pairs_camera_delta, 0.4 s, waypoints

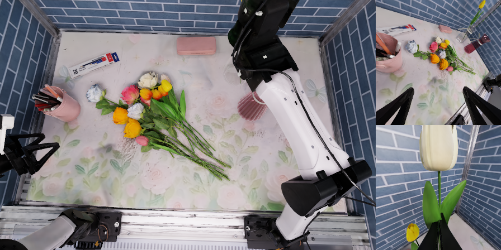R 212 -313 436, 57 -78 23, 82 55 -18, 2. L -389 47 557, 61 -41 68, 79 23 -57, 92. Camera 747, 1 -26 -96

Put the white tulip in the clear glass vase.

R: position x=+13 y=-7 z=-16 rotation rx=+3.4 ry=-0.3 rz=+1.2 grip=-2 | L: position x=+0 y=+0 z=+0 rotation rx=+0.1 ry=+0.0 rz=+0.0
